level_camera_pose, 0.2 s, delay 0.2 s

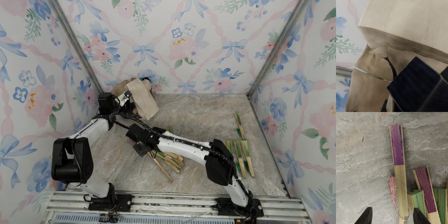R -153 718 341, -35 88 32, 70 2 71, 47. L -306 635 605, -3 39 92, 61 74 -29, 6. Camera 850, -2 78 62, 100 3 0
R462679335465588532570502571047 L424659401497539592561574471006

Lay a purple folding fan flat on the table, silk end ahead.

R462684337469589533572499570047 L424659401497539592561574471000
